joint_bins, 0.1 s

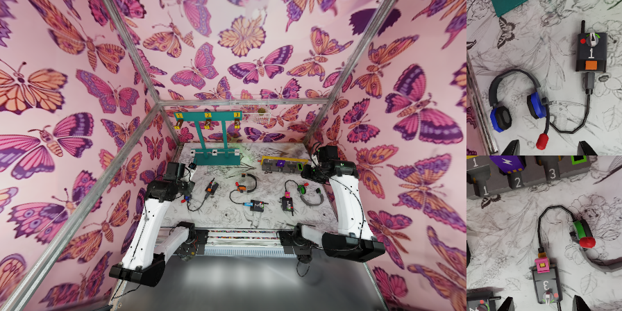R joints -8 71 83 -79 -2 11, 255 -334 254, 41 -1 -91, -30 -95 -12, 42. L joints -8 54 70 -76 -7 19, 206 296 243, 50 4 -86, -35 -91 -25, 42. Camera -107 35 872, 63 3 -78, 2 -100 -2

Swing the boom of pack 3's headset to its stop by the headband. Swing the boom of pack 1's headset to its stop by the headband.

119 131 126 129 123 130 118 130 122 120 129 127 144 118
